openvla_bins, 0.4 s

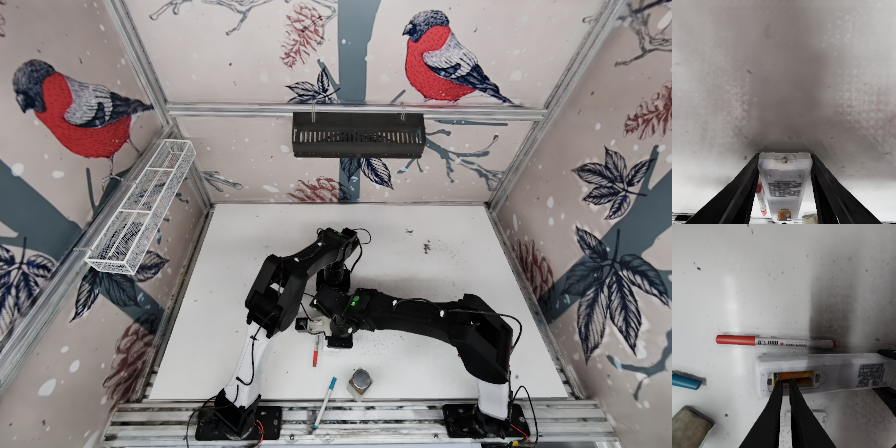R -11 314 836, -26 55 79, 1 -82 57, 6. L -11 224 949, -3 73 68, 100 3 1, 49. Camera 884, 2 -64 -76

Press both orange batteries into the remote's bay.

128 129 129 128 128 128 15 128 128 128 128 128 128 16
